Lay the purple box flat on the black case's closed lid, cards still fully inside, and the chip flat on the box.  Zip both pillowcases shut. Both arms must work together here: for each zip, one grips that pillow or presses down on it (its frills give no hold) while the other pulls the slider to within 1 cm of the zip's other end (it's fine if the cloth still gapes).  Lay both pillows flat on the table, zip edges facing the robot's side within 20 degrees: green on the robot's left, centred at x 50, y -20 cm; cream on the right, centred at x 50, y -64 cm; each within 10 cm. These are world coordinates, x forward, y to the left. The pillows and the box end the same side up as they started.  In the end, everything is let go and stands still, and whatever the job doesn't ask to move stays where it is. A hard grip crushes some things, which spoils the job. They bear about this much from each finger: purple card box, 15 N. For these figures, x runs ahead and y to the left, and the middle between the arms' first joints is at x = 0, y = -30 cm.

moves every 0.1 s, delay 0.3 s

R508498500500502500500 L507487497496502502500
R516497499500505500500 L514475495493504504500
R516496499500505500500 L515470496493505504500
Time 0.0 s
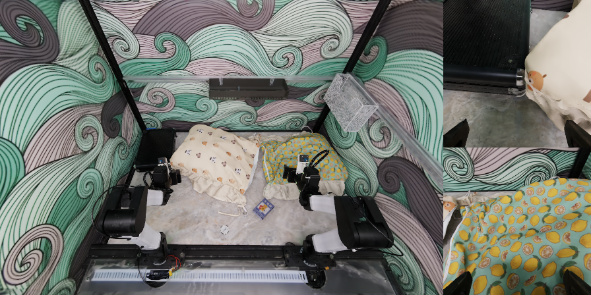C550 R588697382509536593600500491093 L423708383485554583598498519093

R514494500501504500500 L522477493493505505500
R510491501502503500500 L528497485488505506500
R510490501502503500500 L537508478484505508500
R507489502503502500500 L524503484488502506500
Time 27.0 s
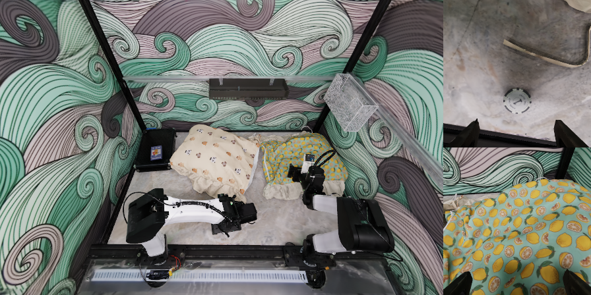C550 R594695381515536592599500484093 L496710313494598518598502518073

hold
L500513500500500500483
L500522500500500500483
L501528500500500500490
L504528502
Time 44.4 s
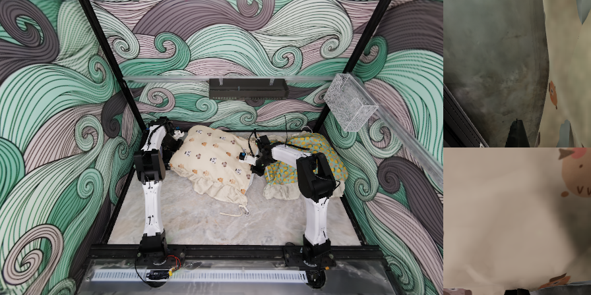C550 R535718386465593511539503592000 L434712417529595511593475472000

R482485474506492508500 L516482465500500500500
R481485477506492509500 L514482467
R481486475506492509500 L514482464499499499500
R481486474506492509500 L513482462500499499500
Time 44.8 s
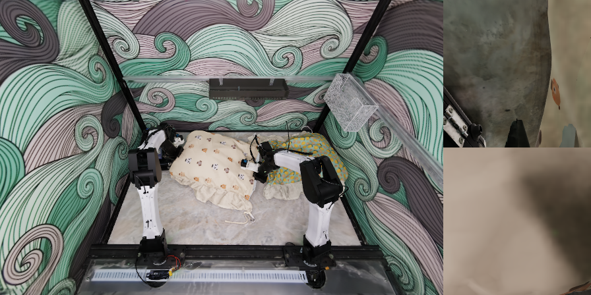C550 R537720376467594509538505593000 L435712403527596506594475475000

R481486476506492509500 L513482464
R480486473506492509500 L513482461499499499500
R480487473506492510500 L512482461499499499500
R481487477506493510500 L512484464
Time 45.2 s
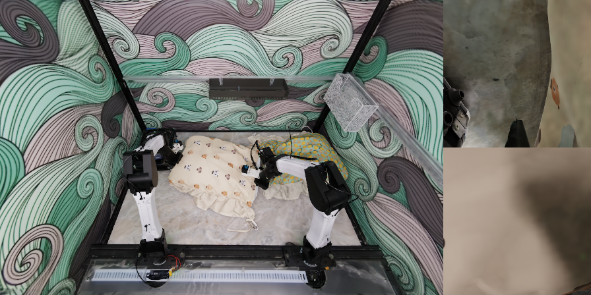C550 R537720367467594507535505594000 L435712392525597504594476477000

R482487475505493510500 L512484461498499498500
R481486475506494510500 L511485459498498498500
R482487477505494510500 L511486462498498498500
R481487476505494510500 L510486458497498498500
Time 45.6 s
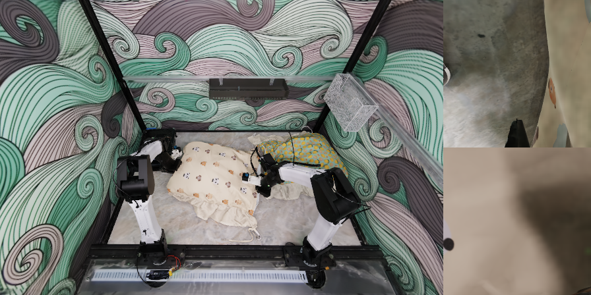C550 R537719357467594506531504595000 L435711380524597502595477479000

R481487476505494510500 L509486457497498498500
R481487479505494510500 L509488460497498497500
R479486478506494511500 L507487457497497497500
R478486479506494511500 L506489454496497497500
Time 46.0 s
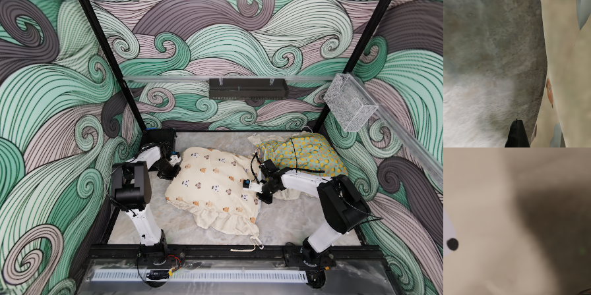C550 R537719348467594505528505596000 L435710370523597501596478481000

R479487482505494511500 L505490458496497497500
R477486483505494511500 L504489456495496497500
R475487484505493512500 L502490453494495497500
R475487485505494512500 L502491455494496497500
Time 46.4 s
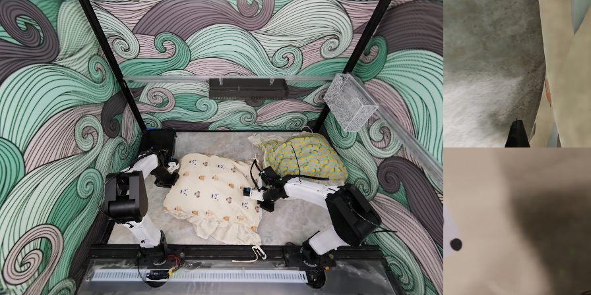C550 R537719339468595503524504597000 L435710358522598499596479483000

R472487486505493512500 L501491451494495496500
R468487487505493512500 L499492449494495496500
R469487491505493512500 L500493453494495496500
R466487492504492512500 L498493451494495496500
